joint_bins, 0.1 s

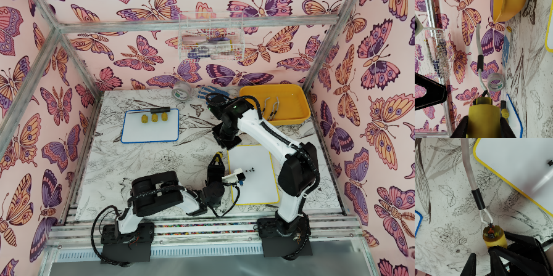R joints 36 103 97 -76 -4 92, 288 -75 179, 6 15 -99, -82 -56 -14, 14. L joints -76 120 45 69 -67 86, 257 -55 122, 99 -14 -4, -4 2 -100, 31. Camera -150 -9 974, 51 -1 -86, -4 -100 -1

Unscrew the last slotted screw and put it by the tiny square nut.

128 128 126 130 128 128 40 128 129 128 130 129 133 0
